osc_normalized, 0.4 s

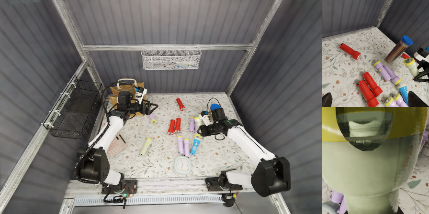R 280 -203 139, 33 37 -87, 30 -91 -28, 36. L 397 107 286, 47 -82 -33, -70 -57 42, 88. Camera -120 57 903, 62 -1 -78, -2 -100 -1

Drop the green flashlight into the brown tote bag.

[0.082, 0.224, 0.092, 0.164, -0.197, 0.085, 1.00, -0.084, -0.103, -0.061, -0.082, -0.019, -0.130, -0.95]
